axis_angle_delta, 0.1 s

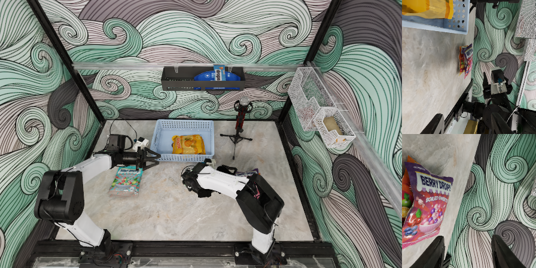R 275 -204 170, 56 -71 -41, 28 -31 91, 46. L 344 130 172, 15 -94 -29, 7 -29 96, 46. Camera -118 -74 912, 64 1 -77, 1 -100 0

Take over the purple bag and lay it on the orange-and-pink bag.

right position: -0.2 0.1 0.1; rotation: 0.98 0.09 -0.18 1.2; gripper: 4.6
left rotation: 0.83 -0.10 0.55 0.2; gripper: 4.6
